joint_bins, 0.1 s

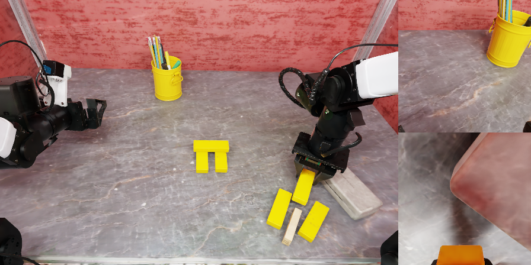R joints 15 90 49 -50 -2 45, 233 -239 38, -1 2 -100, -49 -87 -1, 29. L joints 5 87 19 50 17 -2, 380 285 117, 93 -22 -30, -20 -97 11, 90. Camera -123 14 495, 73 -1 -68, 0 -100 2

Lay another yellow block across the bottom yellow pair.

132 130 134 124 128 118 53 128 128 128 128 128 128 255
